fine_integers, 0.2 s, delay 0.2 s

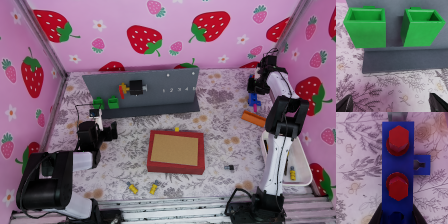R 564 -442 43, 39 -9 -91, -24 -97 0, 30. L 384 297 63, 86 -5 -51, -3 -100 4, 93. Camera -90 42 874, 55 -4 -84, -5 -100 1
56381,-44154,4309,30078,-3645,6375,2998,38359,29683,6317,26853,-107,15222,9320

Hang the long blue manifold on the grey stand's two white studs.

55991,-43584,12414,29789,-3091,7109,0,38362,29684,6323,26852,-107,15225,9320
